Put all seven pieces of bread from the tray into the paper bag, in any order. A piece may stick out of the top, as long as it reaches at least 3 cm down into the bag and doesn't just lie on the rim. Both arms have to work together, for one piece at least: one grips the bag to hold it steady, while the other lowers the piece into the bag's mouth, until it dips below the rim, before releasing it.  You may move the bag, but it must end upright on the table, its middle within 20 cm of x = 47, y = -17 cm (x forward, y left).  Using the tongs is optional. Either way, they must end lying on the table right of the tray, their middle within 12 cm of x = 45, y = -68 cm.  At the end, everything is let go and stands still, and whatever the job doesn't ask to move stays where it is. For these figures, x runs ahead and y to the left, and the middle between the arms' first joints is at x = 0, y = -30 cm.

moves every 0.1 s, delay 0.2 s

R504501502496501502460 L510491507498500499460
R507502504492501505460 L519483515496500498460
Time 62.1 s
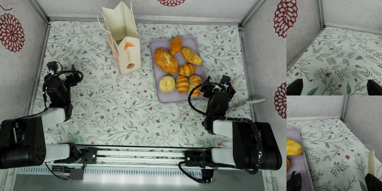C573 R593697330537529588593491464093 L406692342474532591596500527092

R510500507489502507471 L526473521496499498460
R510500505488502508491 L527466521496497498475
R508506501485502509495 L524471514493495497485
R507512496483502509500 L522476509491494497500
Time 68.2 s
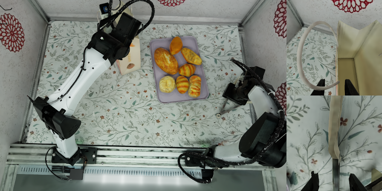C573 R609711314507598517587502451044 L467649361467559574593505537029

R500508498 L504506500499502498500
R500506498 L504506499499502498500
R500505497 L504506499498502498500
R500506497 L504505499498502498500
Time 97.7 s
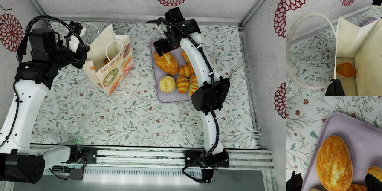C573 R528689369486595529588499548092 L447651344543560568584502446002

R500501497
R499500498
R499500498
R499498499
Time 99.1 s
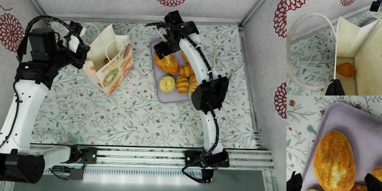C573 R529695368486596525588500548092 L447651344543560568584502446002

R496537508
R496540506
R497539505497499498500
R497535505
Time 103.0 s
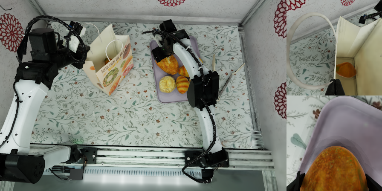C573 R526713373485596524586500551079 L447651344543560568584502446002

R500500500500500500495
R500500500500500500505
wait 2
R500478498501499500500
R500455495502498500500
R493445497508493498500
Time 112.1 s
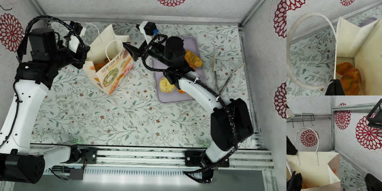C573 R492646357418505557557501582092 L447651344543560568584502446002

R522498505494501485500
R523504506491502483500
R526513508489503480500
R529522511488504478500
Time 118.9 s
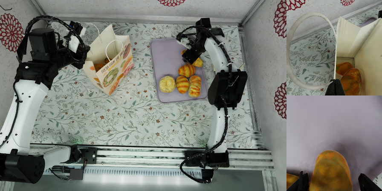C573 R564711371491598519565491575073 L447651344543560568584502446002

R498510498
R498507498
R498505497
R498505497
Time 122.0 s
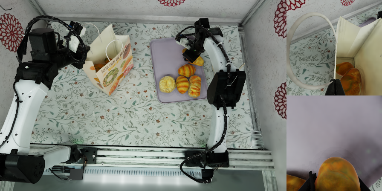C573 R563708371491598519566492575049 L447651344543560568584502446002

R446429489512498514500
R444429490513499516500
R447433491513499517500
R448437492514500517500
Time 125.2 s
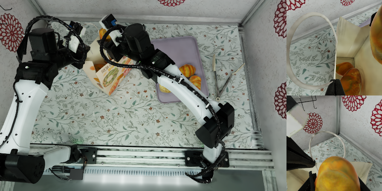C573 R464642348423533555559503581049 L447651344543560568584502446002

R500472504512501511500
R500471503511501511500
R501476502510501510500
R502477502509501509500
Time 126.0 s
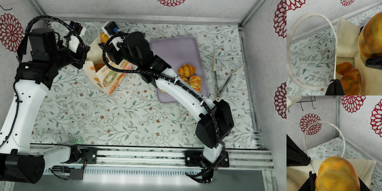C573 R464647350422526557559502581049 L447651344542560568584502446002

R503491500504501504500
R503492500503501503500
R503493500503501503500
R503493500503501503500
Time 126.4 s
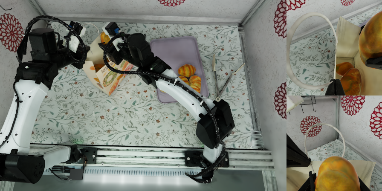C573 R464646350421523557559501581049 L447651344542560568584502446002

R503493500503501503500
R503493500503501502500
R503493500
R503494500
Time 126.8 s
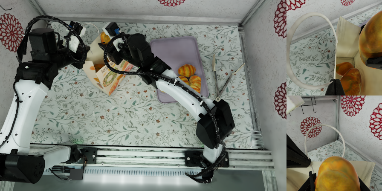C573 R464646350421521558559501581049 L447651344542560568584502446002

R503494500
R502494500
R501494500
R500494500
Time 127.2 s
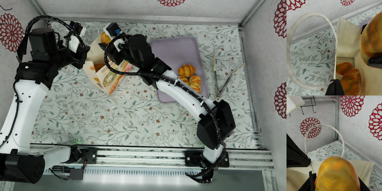C573 R464646349421521558560501580049 L447651344542560568584502446002

R500494500
R500494500
R500495500
R500494500
R500494500
R500495500
R500495500
R500495500501500501540
R500495499501500501540
R500495499500499501526
R500495500
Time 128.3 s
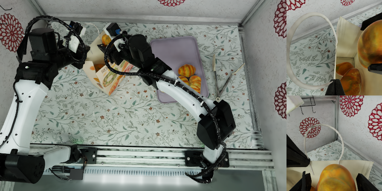C573 R464646350422521559560501580077 L447651344542560568584502446002

R499496499
R498497498
R498497499
R499497499
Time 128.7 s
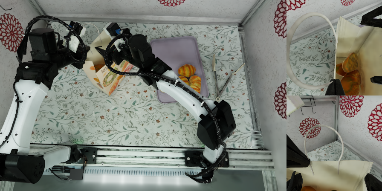C573 R464646349422521559560500580092 L447651344542560568584502446002

R499497499
R499498499
R512493493499500499500
R524488487498501498500
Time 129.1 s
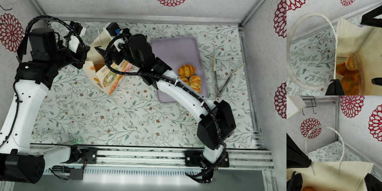C573 R464645349421521558559501581092 L447651344542560568584502446002

R534485480497501497500
R542498482492503493500
R544517487487504488500
R537535492484504485500
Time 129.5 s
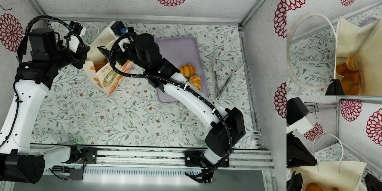C573 R472634343421518559560500580092 L447651344542560568584502446002

R536552494480504481500
R536561493478504478500
R529555493481503481500
R529554493481504481500
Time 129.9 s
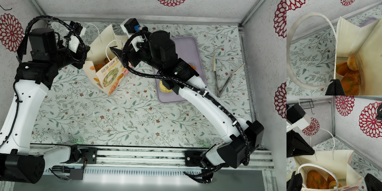C573 R482635341426530560563503578092 L447651344542560568584502446002

R530552494481504480500
R535554495479505478500
R537554496479506477500
R527548498483504482500
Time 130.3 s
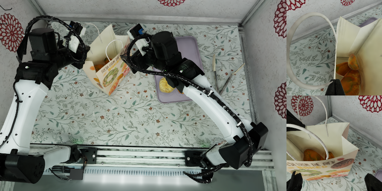C573 R492647339435553554567506574092 L447651344542560568584502446002

R527557496481504480500
R530564496479504478500
R525556497482504481500
R529556496481504480500
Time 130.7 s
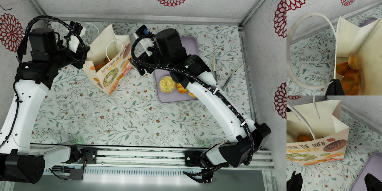C573 R499653337444567549570506571092 L447651344542560568584502446002

R532557493480504479500
R527549495483504482500
R531554493481504480500
R534556491479504478500
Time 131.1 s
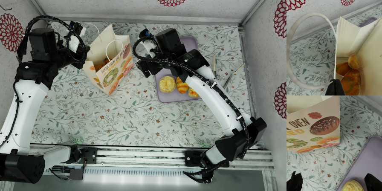C573 R506661337456579542574506567092 L447651344542560568584502446002

R539559490476504476500
R543562488475504474500
R535552486479503479500
R534548484479502480500
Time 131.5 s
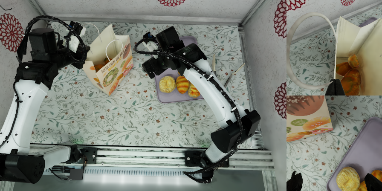C573 R512669337467589533577505564092 L447651344542560568584502446002

R532543484480502481500
R532542486480502482500
R527539485483501484500
R525537484483501485500
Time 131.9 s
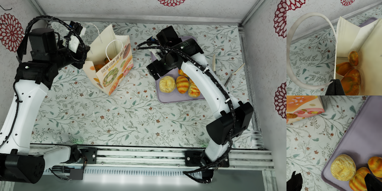C573 R520677336481596521580502561092 L447651344542560568584502446002

R523533484484501486500
R523533485484501487500
R523533485485501487500
R522531485485500487500
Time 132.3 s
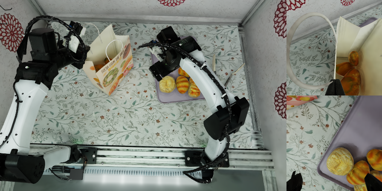C573 R523681335487598515580501559092 L447651344542560568584502446002

R520530485485500488500
R520530486485500488500
R521530485485500488500
R519527485486500489500
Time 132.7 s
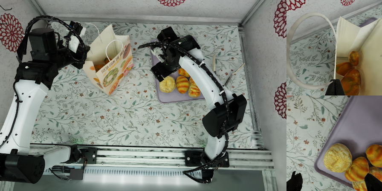C573 R526684334492599510581500559092 L447651344542560568584502446002

R516524486488500490500
R514522486489500492500
R513522487489500492500
R513522487489500492500
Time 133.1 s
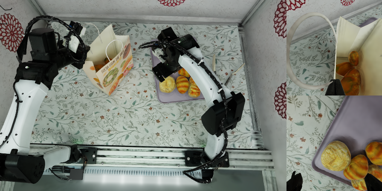C573 R528685334494599508581500558092 L447651344542560568584502446002

R513522486489500492500
R511520488490500493500
R509513490493500495500
R506507492495500497500
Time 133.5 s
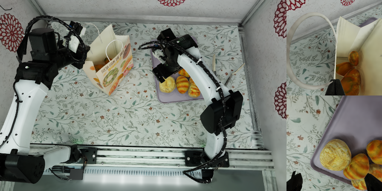C573 R529688332498600503581500558092 L447651344542560568584502446002

R504503494497500498500
R502502496
R501502498
R500502499
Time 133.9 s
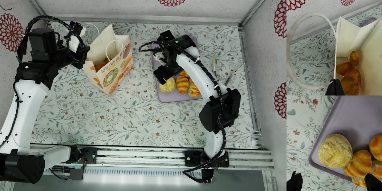C573 R531690331501600499581500558092 L447651344542560568584502446002

hold
hold
hold
hold
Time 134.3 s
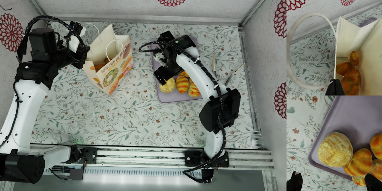C573 R531690330501600498581500558092 L447651344542560568584502446002

R499515501500497501500
R500530502501494501500
R499538504501493501500
R496526509504494502500
R494519514506496503500
R494517512506498503500
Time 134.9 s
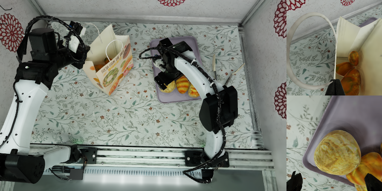C573 R532700328503600494579501562092 L447651344542560568584502446002

R496518509504499502500
R496517508503499502500
R496514509504500502500
R497511507503500502500
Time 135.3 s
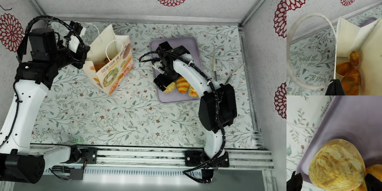C573 R532706329502600496577501564092 L447651344542560568584502446002

R497508507503500502500
R497508507503500502500
R497508506503500502500
R498509505
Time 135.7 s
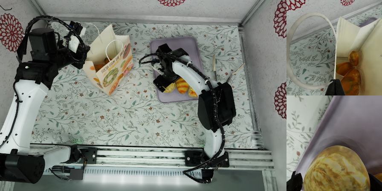C573 R531710330502600497577501564092 L447651344542560568584502446002

R498506505
R497503505
R497500505
R497500505
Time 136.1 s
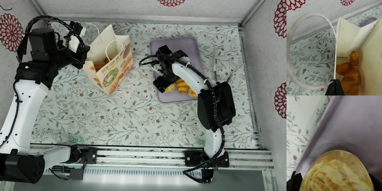C573 R531713329502600497577500564092 L447651344543560568584502446002

R498500504
R498500504
R498499503
R499499502
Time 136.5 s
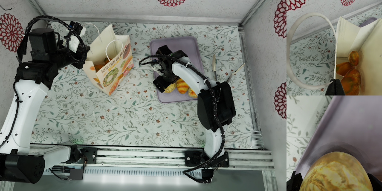C573 R531713330501600498577500564092 L447651344543560568584502446002

hold
hold
hold
hold
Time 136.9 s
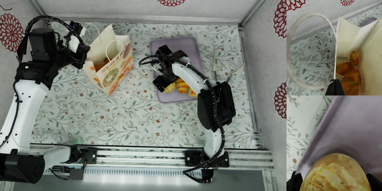C573 R531713331501600499577500564092 L447651344543560568584502446002

R499500500500500500495
R499499500500500500495
R499500500500500500490
R499500500500500500490
R500500500500500500490
R499499500500500500490
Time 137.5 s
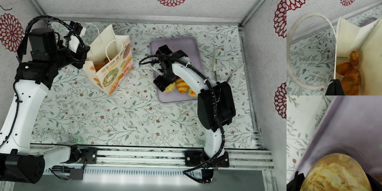C573 R531713331501600499577500564080 L447651344543560568584502446002

R499500500500500500490
R500500500500500500495
R500500500500500500495
R499499500500500500495
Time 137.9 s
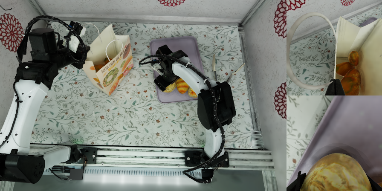C573 R531713331501600499577500564077 L447651344543560568584502446002

R500500500500500500505
R500499500
hold
R499477501
R498455502
R489438508505499505500
R483432509509498509500
